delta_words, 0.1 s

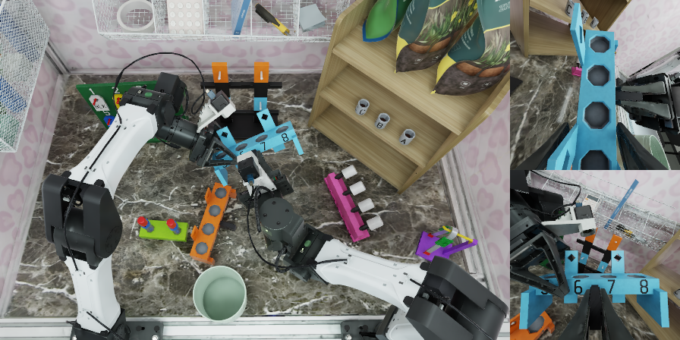R 6 672 323, -25 12 96, 91 -30 28, 13. L -45 703 351, 89 40 -21, 9 -60 -79, 60. Camera 896, 0 91 40, 100 -1 0

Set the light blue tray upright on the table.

R tipaway 0 close 13 L right 0 close 4
